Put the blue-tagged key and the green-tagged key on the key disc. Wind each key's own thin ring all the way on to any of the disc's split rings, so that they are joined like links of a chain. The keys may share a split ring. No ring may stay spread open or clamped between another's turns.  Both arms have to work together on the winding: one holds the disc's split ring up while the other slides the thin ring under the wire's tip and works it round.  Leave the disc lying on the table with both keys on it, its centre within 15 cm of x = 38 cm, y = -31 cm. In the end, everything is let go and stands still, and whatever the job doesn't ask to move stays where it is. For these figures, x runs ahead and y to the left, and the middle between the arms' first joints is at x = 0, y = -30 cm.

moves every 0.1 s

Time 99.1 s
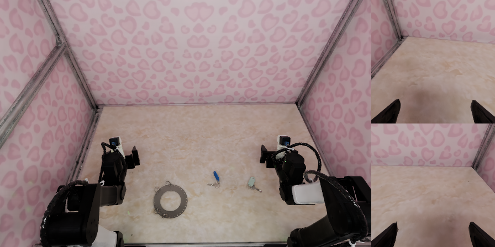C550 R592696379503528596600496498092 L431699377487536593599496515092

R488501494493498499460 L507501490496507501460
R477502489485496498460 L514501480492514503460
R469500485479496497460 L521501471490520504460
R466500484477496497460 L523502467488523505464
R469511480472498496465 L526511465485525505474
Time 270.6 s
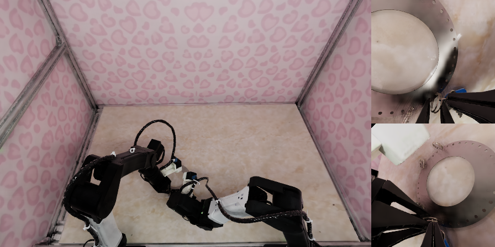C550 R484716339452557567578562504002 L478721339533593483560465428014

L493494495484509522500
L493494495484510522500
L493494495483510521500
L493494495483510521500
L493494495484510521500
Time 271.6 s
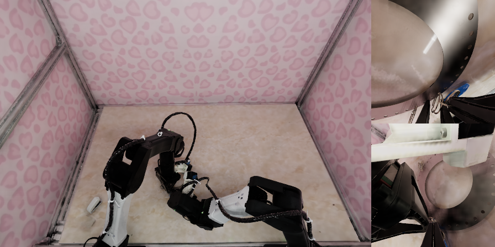C550 R485716339453557568579561503002 L478721339495590456560467427014

L496493497497500502500
L498494498
L499496499
L499498499
hold
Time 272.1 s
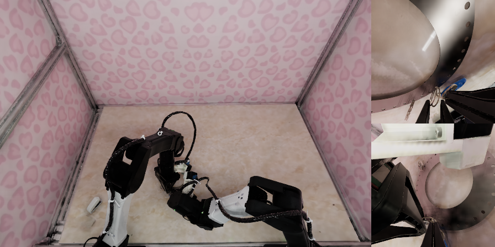C550 R485716339453557568579562503002 L477719338494588454560466428014

hold
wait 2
L501500500501500500495
L501500500501500500495
L500500501501500500494
L500500501500500500495
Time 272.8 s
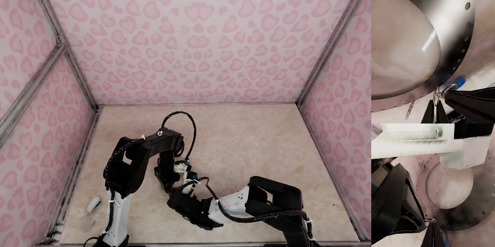C550 R485716339453557568579562503002 L477719338494588453560466428004

L500500501500500500495
L501501503
L502501503
L502501503
L501501503502500499505
L501501503
L501501503
L502501502
L501501502
L501501502
L501501502
L501501502
L501501502
L501501502
hold
L500501501505497494500
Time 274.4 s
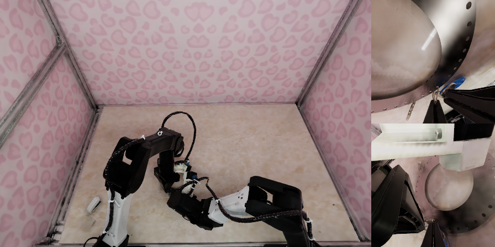C550 R485716339453557567579562503002 L477719337494588453560466428002

L500501500509495489500
L501502499512493485500
L502502501513492482500
L503502502512492481500
L503502502512492481500
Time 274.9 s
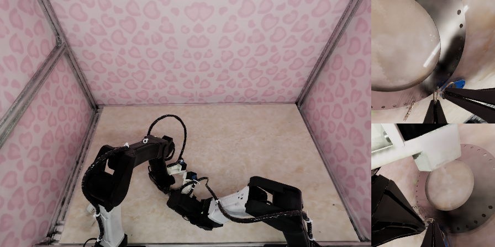C550 R485716339453557567579562503002 L476720336515594470561467428002

L503501502513492481500
R501500502 L503501502513493481500
L503501503513493481500
R501500502 L503500503513493481500
R501500501 L503500502513493482500
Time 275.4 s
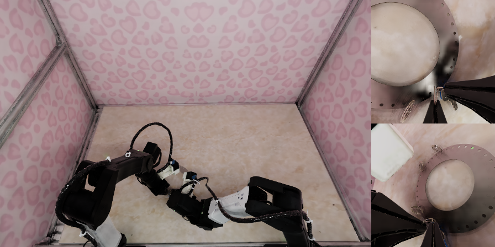C550 R484716339452557567579562504002 L476721336539591490561466428002

R501500502 L503500501513493482500
R501501501 L503500502513493482500
R501501501 L504500502513492481500
L504499502512492481500
L504499502512492481500
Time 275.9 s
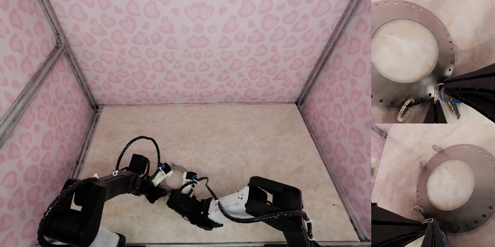C550 R484716339452556567578562504002 L477722336559580512560466428002

L504499502512492481500
L504499502513492481500
L503498502509495486500
L503498502504497492500
L502498501500499496500
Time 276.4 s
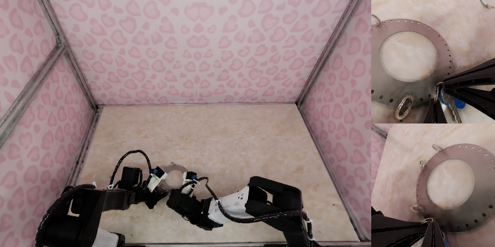C550 R484716339452556567578562504002 L477723336570566527561466428002

L502499501
L502499500
hold
hold
hold
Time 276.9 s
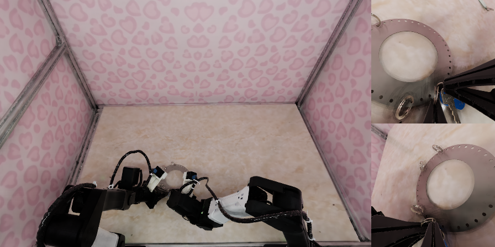C550 R484716339453556568578562503002 L478723337570566527560465429002

hold
hold
hold
L501498500500501500514
L501498500500501500512
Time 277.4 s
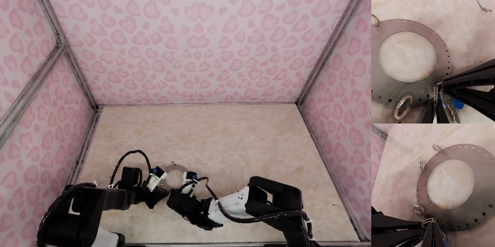C550 R485716339453556568578562503002 L478722336571565527560464428010

L500498500495503506508
L498499500491505512500
L498499500488508518500
L496503494485509521500
L494509486481509524500
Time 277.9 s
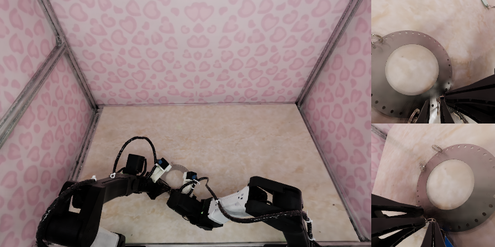C550 R485716339453556568579562503002 L479718341565574518559465427014

L491513482479509525500
L490512482479509525500
L489511483479510525500
L489509483480510526500
L489507482480510526500
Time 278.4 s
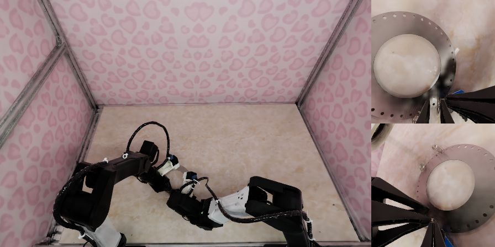C550 R484716339453557567579562503002 L480719341546588494560464428014

L488506482481510526500
L487504482480510526500
L487505482485508520500
L487504482489506515500
L487504482493504510500
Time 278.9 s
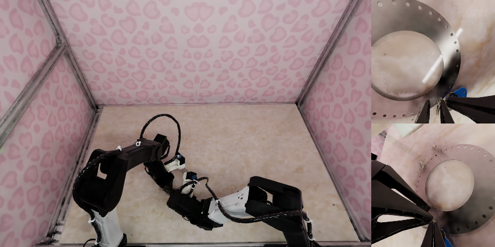C550 R484716339452557567579562503002 L480719341529593480561465428014

L488504483493504509500
L490503485494504507500
L491503486495504507500
L493501490497503505500
L496500495498502503500
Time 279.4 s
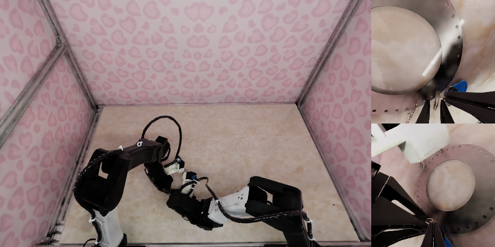C550 R484716339452557567578562504002 L477720338523594474561466428014

R502500501 L498500497
hold
hold
L501499502
L501499502
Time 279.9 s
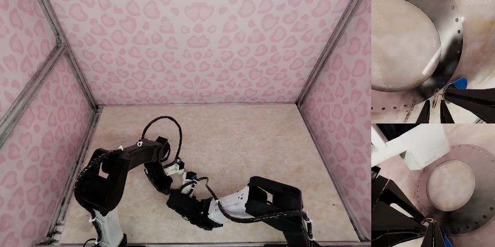C550 R484716339452557567578562504002 L476720337521594473560466428014

L501499502
hold
hold
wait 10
L501499500503498496500
L501498500506496492500
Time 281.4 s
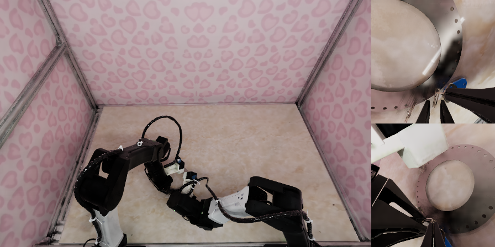C550 R485716339452556567578562503002 L477720337522594474560466428014

L501498499509495489500
L501495500511494487500
L503495504513494486500
L505497506513494485500
L505500506513493485500
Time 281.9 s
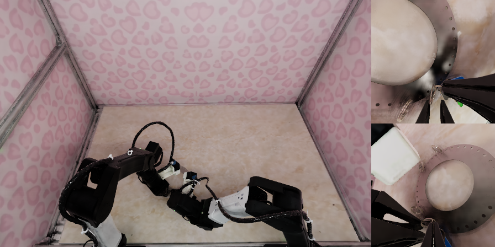C550 R485716339453557567579562503002 L476721335536592484560464429014

L505500507513493485500
L505498508511495488500
L505495510509496492500
L505495509507498495500
L503496506505498496500
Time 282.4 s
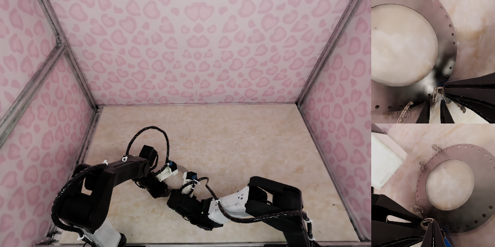C550 R485716339453557567579562503002 L477722336544589492560464428014

L502496503504498497500
L502496503503498497500
L501496503503498498500
L501497502
hold
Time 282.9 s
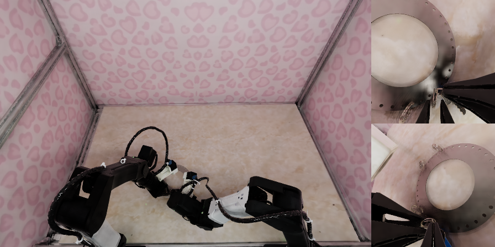C550 R485716339453557567579562503002 L478721337547588496560465428014

hold
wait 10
L498501499
L497501499
L497501499
hold
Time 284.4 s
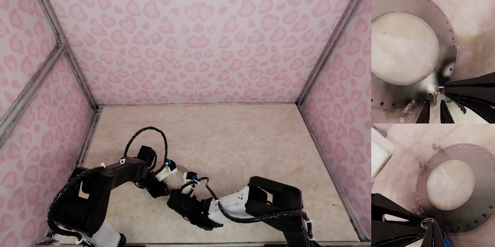C550 R485716339453557567579562503002 L477721337547588497561465429014

hold
hold
L499500500500501500495
L499500500500501500495
L500500500500501500494
L501499500500501500495
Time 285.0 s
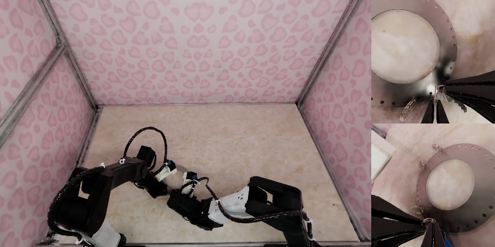C550 R485716339453557567579562503002 L477721336547588496561465429004

L501499500500501500495
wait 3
L501499502500500500505
L501499502
L501499502
L501499502
hold
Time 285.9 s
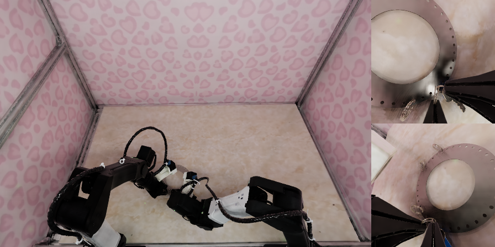C550 R485716339453557567579562503002 L477721336547588496560465428002

hold
hold
hold
R500496501 L501496501503498495500
R501491502499501501499 L502492502507496491500
R502486503 L503488502510494487500
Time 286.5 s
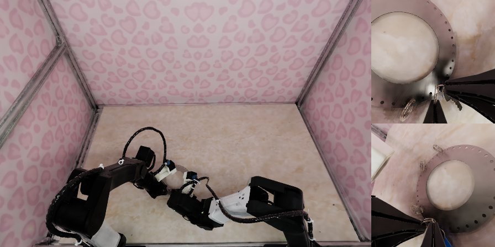C550 R485715339452557567579562503002 L477720336549587498560465428002

R501482503499501502499 L504484504513493485500
R502482504498502503499 L505483506513493484500
R502483505498502502499 L506484507513492484500
R502484505498503502499 L506484507513492483500
R502484505498503502499 L505484508513492483500
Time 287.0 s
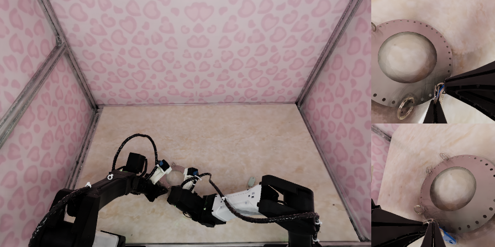C550 R485709339452557567578563503002 L478715336563576515560464428002

R504483508495505506499 L507482511514492483500
R506482510493508509499 L508480513514492482500
R506481512491510512499 L509479515515492482500
R506481512490511513499 L509478516515492482500
R505481512490511514499 L508477517516491482500
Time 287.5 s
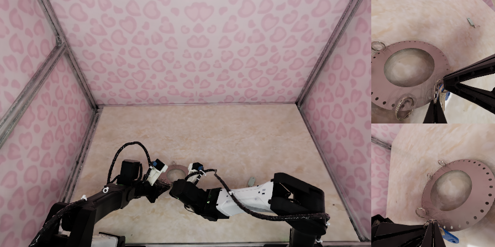C550 R488703342452558566571569491002 L481711339574560530559462429002

R505480512490511515499 L508475518516491482500
R505479512489511515499 L507474518517491482500
R505479512489511515499 L507472519518490482500
R503485508492508511499 L505478515514493486500
R502491505495506507499 L502483512510494491500
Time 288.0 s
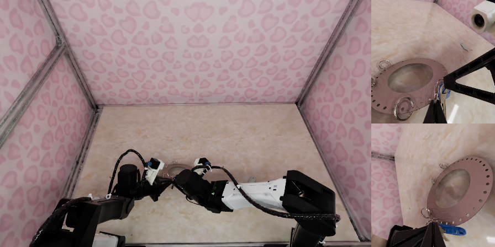C550 R490698346450558565559577476002 L484706343581541543558461429002

R500494503497504504499 L500487509507495495500
R499496502498503503499 L499490506506496497500
R499498501 L498493505505497499500
L498494504505497499500
L498495504505497499500
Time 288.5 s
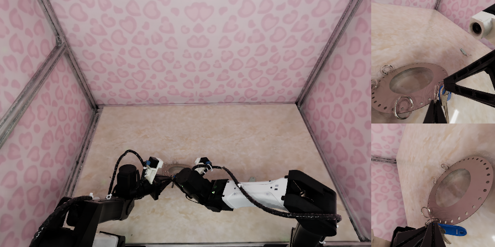C550 R490696347450557565556579473002 L484704344581537546559461429002

L499495504505498500500
L499496504503499500500
L500497503
R501502500 L500497502
R501502500 L500498502
R501502499 L500498502
R501502500 L500498501
R501502500 L500498501
R502502500 L500498501
R501502500 L501498501
R501502500 L501498501
R501502500 L500498501
L500498502
R501502500 L500498502
R501502500 L500498501
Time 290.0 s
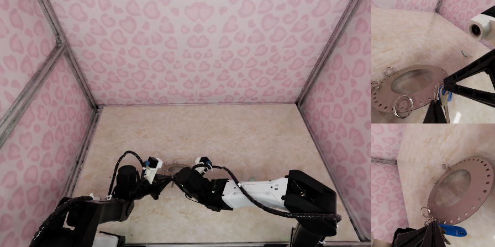C550 R490696347451557565555579472002 L484703345580536548559462429002

hold
hold
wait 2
R505496505499501501499 L505494505502499498500
R509490511498502502499 L509489511503498496500
R512484514496502504499 L513483517505497494500
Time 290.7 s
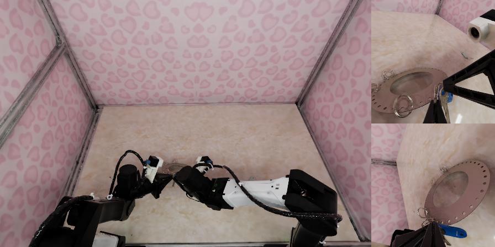C550 R492695349451558566555579471002 L485702347580534549560463429002

R513479517496503506499 L514479521506497493500
R513477517495503507499 L514477521506496492500
R511477516495503507499 L513478521506496492500
R511481515494503507499 L513482520505496491500
R511485515494503507499 L513487520505496491500
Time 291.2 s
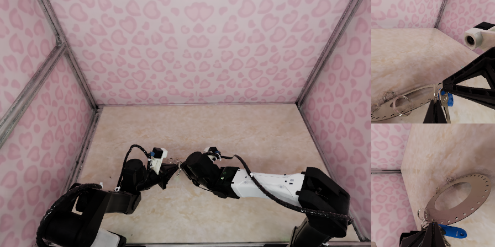C550 R498689356452558566548580465002 L491695354581525554559464428002

R511488515494503508499 L513489519505496491500
R510488514494503508499 L513489519505495492500
R508487514495502509499 L512487519506495492500
R507486512496502508499 L510487517506495493500
R505487510496502507499 L507489515505496493500
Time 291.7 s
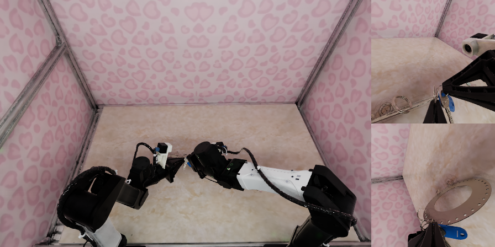C550 R503687362451559565541581458002 L497693361580516557559464428002

R501489506497501506499 L504492510504497495500
R501490504497500506499 L503493509503497495500
R501491504498500505499 L503494508503497495500
R502490504498500505499 L504493509503497495500
R502490505497501505499 L504493509503497495500
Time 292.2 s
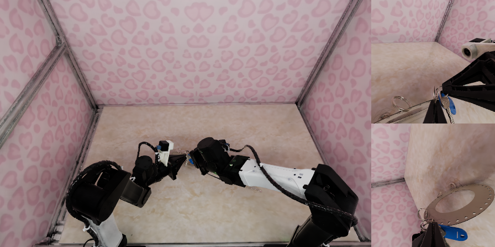C550 R505686365451559564538581455002 L499692364580512559559463428002

R502490505497501506499 L504493510504497495500
R500490503498500505499 L502494508503497496500
R498492501498500504499 L501495505503498497500
R497492499499499504499 L499495503502498497500
R496492498499499504499 L499495503502498497500
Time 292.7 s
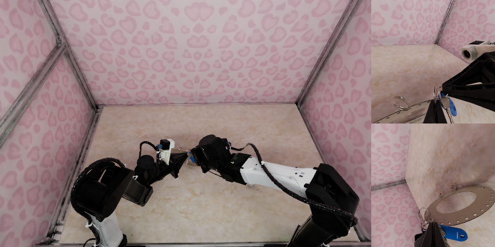C550 R506686366451559564536581453002 L500691365580510560559463428002

R497493498499499504499 L499496503502498498500
R497493498499499503499 L499496503502498498500
R497494499499499503499 L498497502
R497495499 L498498502
R498497499 L498500502
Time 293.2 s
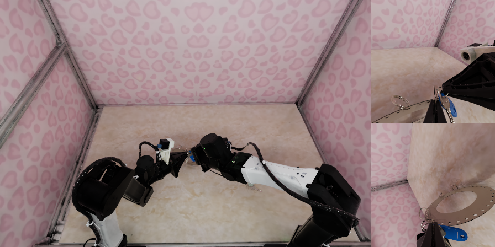C550 R506684367450558564533581453002 L500690366579507561559464428002

R498499498 L499502501
L499503500
L500503500
L500503500
L499503500
L499503500
L499503500
L500503500
L500503500
L500502500
L500502500
L500502500
L500502500
L500502500
L500502500
hold
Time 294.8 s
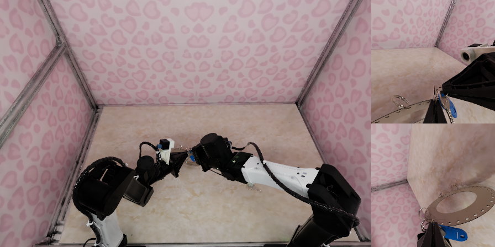C550 R506684367450558564533581452002 L500690366579507561559464428002

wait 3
R499498501499502503499 L500500500500500499500
R499498501497504506499 L500499500501499498500
R499498502495505508499 L501497501502499497500
R499497502493506510499 L501496501503498496500
R498497502492507511499 L500494502503498496500
R497497502492507512499 L500493502504498496500
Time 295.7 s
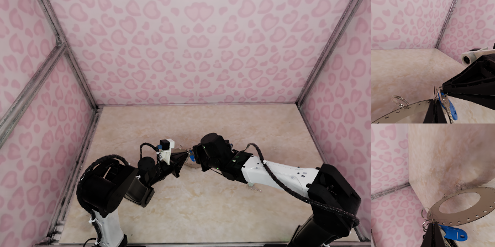C550 R507684367451558564524580445002 L501690366579505562559463428002

R497496502494505510499 L499492502504498496500
R497496502496502507499 L500492501504499497500
R496496501498500505499 L499493501503499498500
R496496501498499504499 L499493500503499498500
R496496501499499504499 L500493500503499498500
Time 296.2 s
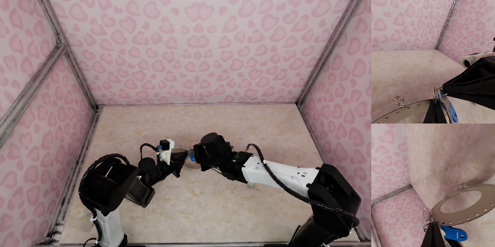C550 R507684367451558564518579442002 L501690366578504562559462428002

R496497501499499504499 L499493500503499498500
R497498500499499503499 L499494500
R497499500 L500496500
R498500500 L501497499
R498501499 L501498498
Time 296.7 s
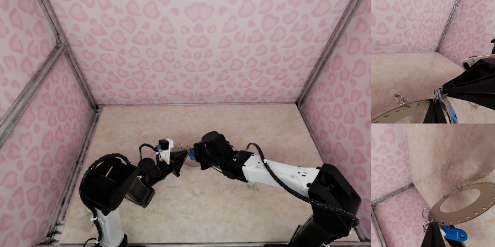C550 R507683368449557564516579441002 L501689367577501564560463429002

R498501499 L500498498
R499501499 L501499498
R499502499 L501500498
R499502499 L501500498
R499502499
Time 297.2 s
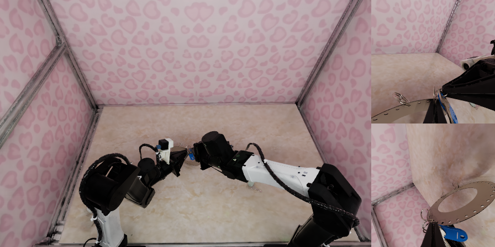C550 R506683368448557564515579441002 L501688367577501564560463429002

R499502499
R499502499 L501500498
R499502499
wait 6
R500503499
R499504499
R499505498
R499506498
R498507498
R498508498
R498508498
R499508498
R499507498
R499507498
R499507498
R499507498
R499507498
R499506499
R499504499 L500497500
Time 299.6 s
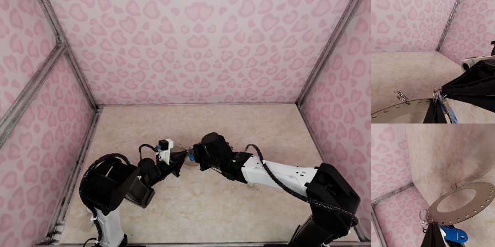C550 R506684368448557564515580442002 L500689367577502564560462429002

R500503499 L500496501
R501503498 L500496500
R501503498 L500496501
R501503499 L500496501
R501502499 L500496501
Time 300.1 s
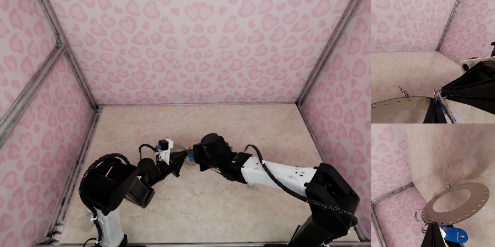C550 R506685367448557564515580442002 L500689367577502564560462429002

R501502499 L500497501
R501502499 L500497501
L500497501
L501497501
L500497501
R501502500 L500497501
R501503501 L500497501
R501503502 L501497500
R501504503 L500497500
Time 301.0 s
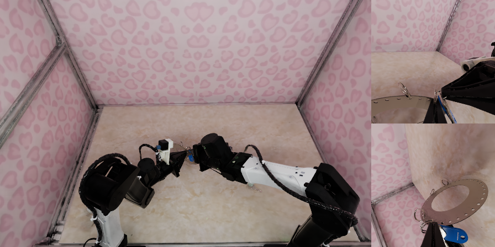C550 R506685367448557564515580442002 L500689367577502564560462429002

R501505504 L500497501
R501505505 L500497500
R501505504 L501497500
R502504504 L501497500
R502504504 L501496500
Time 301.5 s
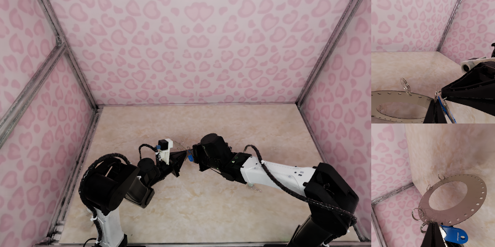C550 R505685367448556564515580442002 L500690367577503564560462430002

R502504504 L501496500
R502504504 L501497500
R502504503 L501496500
R502503503 L501496499
R502503503 L502496499
R502501504501499497499 L501496499501501500500
R502500504503497495499 L501496499501502501500
R502498505504496493499 L501496499500502502500
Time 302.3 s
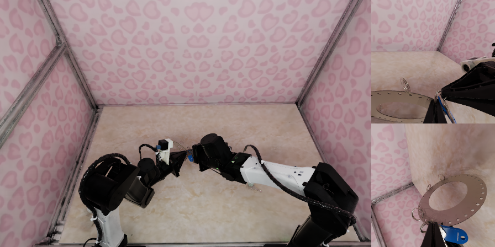C550 R505685368448556564516580443002 L500690367576503564560462430002

R502496505505495491499 L501496499499502502500
R502495505506494490499 L501497499499503503500
R503498504506494489499 L503501498497503504500
R504500504506494489499 L504504497496504505500
R504499504506494488499 L504506497496504505500
